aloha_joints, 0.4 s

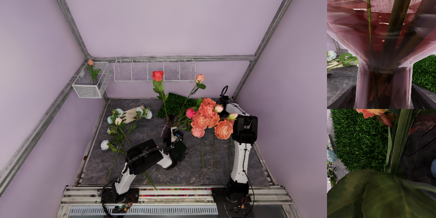R joints -6 136 110 -53 -44 6, 506 -244 45, 22 68 -70, -5 -71 -70, 22. L joints -62 120 51 69 -77 2, 337 19 126, 97 25 -1, 25 -97 -4, 80. Camera -121 60 878, 65 0 -76, 0 -100 -1
[-1.088, 2.096, 0.885, 1.211, -1.336, 0.031, 0.86, -0.109, 2.370, 1.913, -0.919, -0.769, 0.098, 0.24]

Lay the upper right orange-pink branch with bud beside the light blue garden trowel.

[-1.088, 2.096, 0.885, 1.211, -1.336, 0.031, 0.42, -0.105, 2.379, 1.937, -0.944, -0.783, 0.079, 0.24]
